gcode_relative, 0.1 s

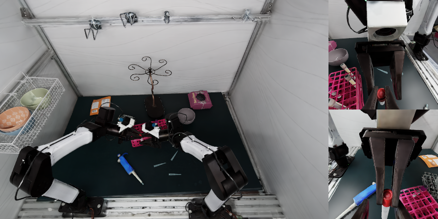R 270 28 186, -7 96 -26, 100 8 1, 40. L 276 43 206, -4 -96 -29, -100 4 1, 13. Camera -112 -110 876, 64 5 -77, 6 -100 -1

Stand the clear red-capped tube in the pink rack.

T1 G91 G1 X-0.4 Y0.0 Z-0.5 A0.0 B0.0 C0.0 S39.5
T2 G91 G1 X0.0 Y0.0 Z0.0 A0.0 B0.0 C0.0 S0.0
